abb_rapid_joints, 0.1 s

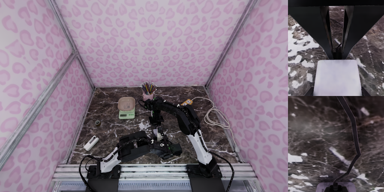R joints 39 134 107 -76 -8 29, 288 -33 29, -27 -3 -96, 16 -99 -2, 13. L joints -77 127 73 -28 -61 -80, 230 -42 22, 86 15 -49, 16 -99 -2, 50. Camera -119 50 885, 64 1 -77, -1 -100 -1
T_ROB_R: MoveAbsJ [39.4,134.0,107.3,-76.5,-7.7,29.1], vmax, fine, tool0;
T_ROB_R: g_MoveTo 13.3;
T_ROB_L: MoveAbsJ [-77.3,127.4,72.9,-28.2,-61.3,-80.3], vmax, fine, tool0;
T_ROB_L: g_MoveTo 49.6;

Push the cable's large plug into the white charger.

T_ROB_R: MoveAbsJ [38.3,136.4,115.6,-81.2,-6.7,28.3], vmax, fine, tool0;
T_ROB_R: g_MoveTo 53.8;
T_ROB_L: MoveAbsJ [-78.8,127.9,73.8,-31.1,-61.5,-83.2], vmax, fine, tool0;
T_ROB_L: g_MoveTo 37.7;
